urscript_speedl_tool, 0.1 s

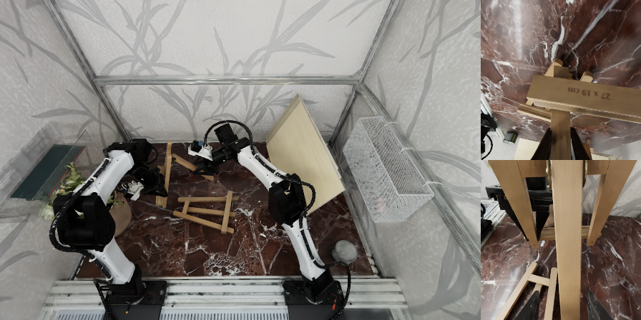R -180 665 515, -88 46 -13, -15 0 99, 45. L -300 718 433, 33 94 -4, -25 13 96, 18. Camera 880, 0 77 64, 100 0 0

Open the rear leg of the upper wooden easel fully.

speedl(in_tool([-0.009, -0.016, -0.115, 0.05, -0.03, -0.01]), a=5) # right
rq_move(131) # right
speedl(in_tool([0.000, 0.000, 0.000, 0.00, 0.00, 0.00]), a=5) # left
rq_move(246) # left
